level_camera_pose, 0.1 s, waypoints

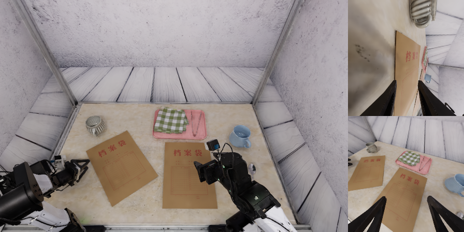R 124 657 365, -37 50 78, 90 0 43, 80. L -414 828 432, 47 46 75, 36 -88 32, 40. Camera 880, 0 74 67, 100 0 0
R531664341463550578590500543080 L396707358547546575536412532040

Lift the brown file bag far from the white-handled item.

R532661341463548580591500542080 L397705358549543575536411528040
